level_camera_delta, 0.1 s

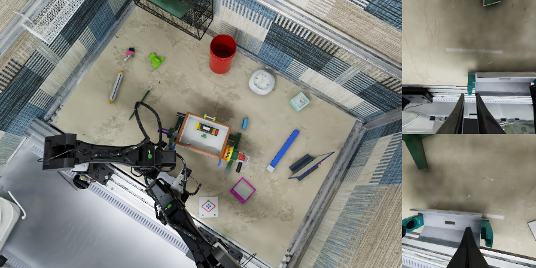R -100 1150 -2, -1 94 34, 87 17 -46, 0. L -205 1131 57, -14 96 -23, 87 1 -49, 19. Camera 1189, 0 98 18, 100 0 0

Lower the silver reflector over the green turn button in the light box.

R500498501501501500500 L500500500500500500499
